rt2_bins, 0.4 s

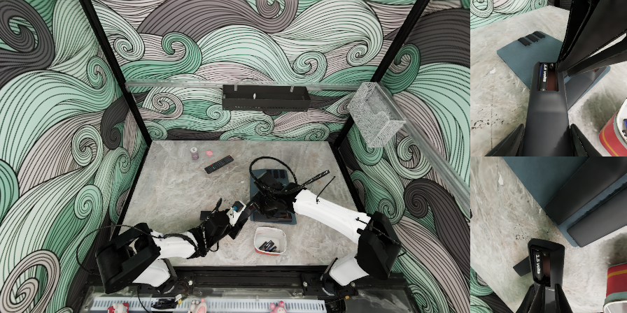R 260 -37 129, 29 31 -90, -63 -65 -43, 11. L 231 27 94, 63 -63 -45, -71 -71 0, 44. Camera -119 64 901, 64 -1 -77, 1 -100 2

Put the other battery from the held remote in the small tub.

0 131 133 124 133 126 129 227 128 128 128 128 128 128 255
